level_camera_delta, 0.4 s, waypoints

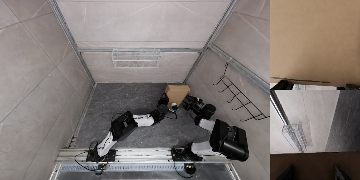R 423 617 429, -42 6 91, -4 99 -9, 69. L 239 600 434, 32 2 95, -4 100 -1, 70. Camera 801, 0 76 65, 100 0 0

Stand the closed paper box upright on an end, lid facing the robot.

R492487497507491496501 L521505479500511498499
